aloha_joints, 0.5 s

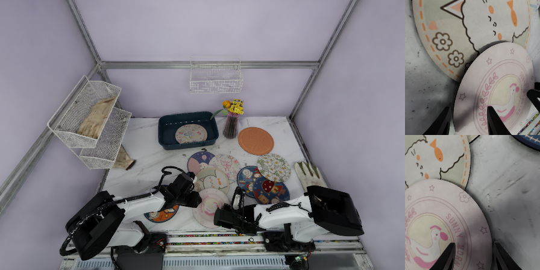R joints 79 86 33 -21 29 96, 125 -61 22, 52 16 -84, -25 -91 -32, 44. L joints -44 75 25 -9 12 -34, 172 81 31, 20 -51 -84, -29 -85 44, 39. Camera -131 58 877, 64 -1 -77, -2 -100 0
[-0.776, 1.311, 0.434, -0.161, 0.208, -0.586, 0.42, 1.385, 1.493, 0.573, -0.361, 0.505, 1.670, 0.48]

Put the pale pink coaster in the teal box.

[-0.592, 1.399, 0.350, 0.117, 0.682, -0.594, 0.28, 1.381, 1.483, 0.535, -0.246, 0.469, 1.670, 0.54]
